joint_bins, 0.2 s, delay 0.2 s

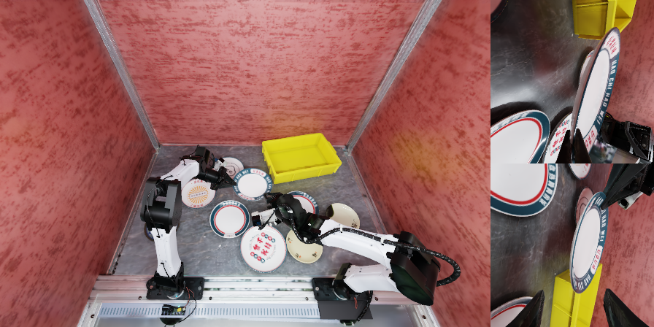R joints 50 76 40 3 17 -78, 288 -43 151, 74 42 -53, 46 26 85, 57. L joints -8 115 85 -47 57 -18, 388 105 126, -1 -85 -53, 4 -53 85, 4. Camera -121 59 889, 64 -1 -77, 0 -100 1

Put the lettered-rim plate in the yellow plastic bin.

126 140 130 138 126 127 159 128 128 128 128 128 128 0
